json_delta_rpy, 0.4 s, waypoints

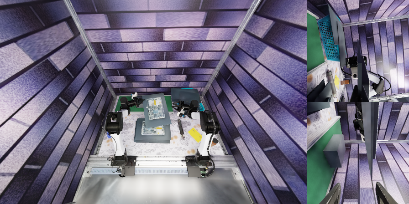R 437 -134 196, 20 98 1, 0 -1 100, 51. L 479 156 230, 31 -95 4, -13 0 99, 3. Camera -99 47 920, 63 1 -78, 0 -100 -2

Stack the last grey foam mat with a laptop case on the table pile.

{"right": {"rotation": {"roll": 0.0, "pitch": -0.1, "yaw": 0.0}, "grip": 0.55}, "left": {"position": {"x": 1.9, "y": -9.9, "z": -27.5}, "rotation": {"roll": 0.0, "pitch": 6.8, "yaw": -1.7}, "grip": 0.00}}
